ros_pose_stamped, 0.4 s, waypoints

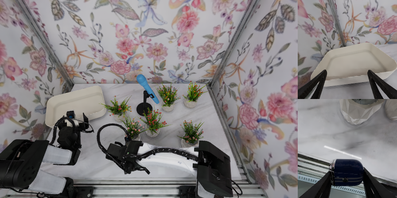R 122 6 91, 18 5 -98, 33 -94 1, 63. L 355 360 146, 93 36 -7, 34 -91 -22, 94. Camera -58 -59 794, 64 0 -77, -1 -100 0
right_pose: {position: {x: 0.1225, y: 0.0064, z: 0.0913}, orientation: {x: -0.981, y: -0.168, z: -0.094, w: 0.009}}
right_gripper: {position: 0.0634}
left_pose: {position: {x: 0.3550, y: 0.3595, z: 0.1459}, orientation: {x: -0.731, y: -0.055, z: -0.651, w: 0.199}}
left_gripper: {position: 0.0940}

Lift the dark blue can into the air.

right_pose: {position: {x: 0.1239, y: 0.0053, z: 0.0956}, orientation: {x: -0.985, y: -0.147, z: -0.089, w: 0.029}}
right_gripper: {position: 0.0221}
left_pose: {position: {x: 0.3570, y: 0.3498, z: 0.1489}, orientation: {x: -0.733, y: -0.051, z: -0.657, w: 0.169}}
